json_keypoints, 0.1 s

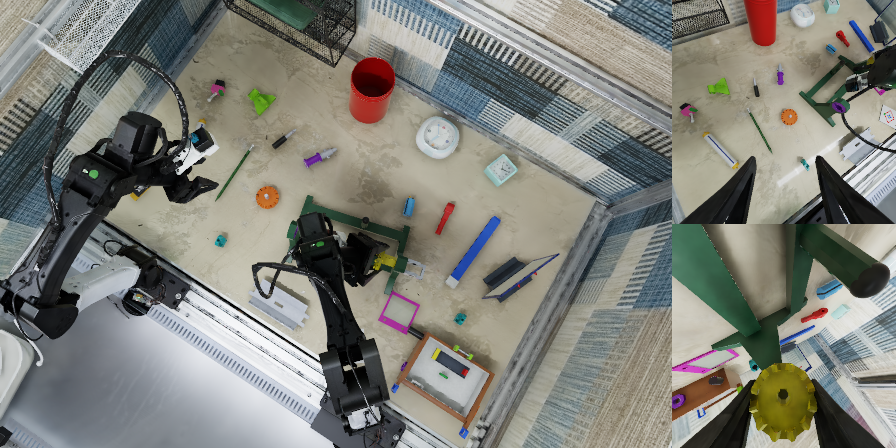R 322 -147 109, 51 -57 -64, 84 18 51, 57. L 263 248 243, 47 -38 -79, -50 -86 12, 61. Camera 163 -126 1189, 16 9 -98, 53 -85 0
{"right": {"points": [260.5, -78.2, 185.8, 289.6, -154.1, 89.5, 354.2, -140.1, 128.6]}, "left": {"points": [206.8, 294.4, 338.1, 243.3, 213.7, 247.6, 283.6, 282.9, 238.1]}}

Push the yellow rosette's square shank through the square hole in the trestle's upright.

{"right": {"points": [261.7, -78.0, 180.2, 307.8, -153.7, 97.4, 337.4, -146.5, 114.8]}, "left": {"points": [206.7, 294.3, 338.2, 243.5, 213.9, 247.8, 283.4, 282.2, 238.4]}}
